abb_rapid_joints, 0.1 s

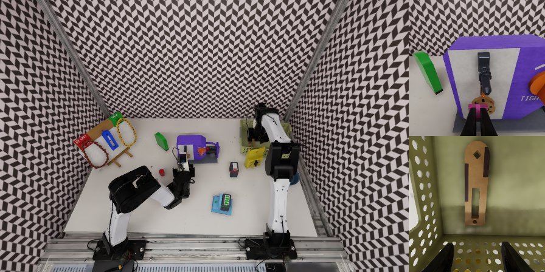R joints -1 135 126 -72 1 3, 494 -320 81, 13 -3 -99, -7 -100 2, 58. L joints -50 119 41 68 -52 -6, 380 60 93, 99 4 -12, 4 -100 -3, 4. Camera -111 -40 878, 63 0 -78, -1 -100 0
T_ROB_R: MoveAbsJ [-1.4,135.0,125.6,-71.7,1.3,2.5], vmax, fine, tool0;
T_ROB_R: g_MoveTo 57.5;
T_ROB_L: MoveAbsJ [-49.8,118.6,40.9,67.9,-52.1,-5.9], vmax, fine, tool0;
T_ROB_L: g_MoveTo 3.8;

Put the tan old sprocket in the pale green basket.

T_ROB_R: MoveAbsJ [5.2,114.5,105.8,-57.5,3.9,-7.3], vmax, fine, tool0;
T_ROB_R: g_MoveTo 58.2;
T_ROB_L: MoveAbsJ [-51.4,110.3,31.0,70.3,-53.0,-6.7], vmax, fine, tool0;
T_ROB_L: g_MoveTo 0.0;
